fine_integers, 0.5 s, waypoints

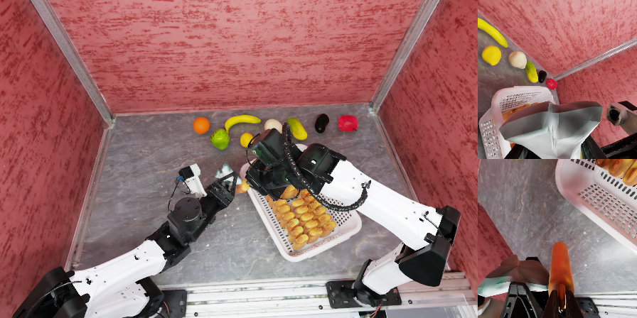R 251 3 244, 33 44 -84, -51 -66 -55, 5. L 277 63 226, 82 -56 -8, -21 -43 88, 41. Camera -107 44 890, 56 -1 -83, -5 -100 -2
25137,330,24430,-24402,8317,-2436,524,27651,6269,22558,17209,4187,10992,4076

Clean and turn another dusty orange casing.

25824,1381,25922,-24859,8583,-2521,0,27743,6418,22416,17296,4209,10997,2997
